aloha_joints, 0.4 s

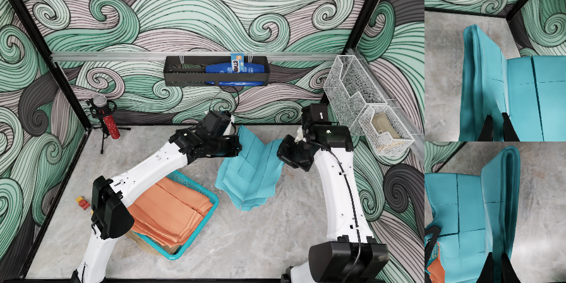R joints -3 85 97 -76 -12 30, 330 -283 282, 44 19 -88, -40 -83 -38, 9. L joints -47 125 127 -41 5 -37, 398 -147 249, 45 -62 -64, -35 -78 51, 10. Camera -125 -63 890, 65 0 -76, 0 -100 0
[-0.823, 2.189, 2.210, -0.724, 0.096, -0.650, 0.10, -0.054, 1.488, 1.698, -1.333, -0.214, 0.515, 0.10]

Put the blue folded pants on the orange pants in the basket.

[-0.732, 1.954, 2.022, -0.702, 0.198, -0.597, 0.00, 0.189, 1.451, 1.778, -1.383, -0.079, 0.805, 0.00]
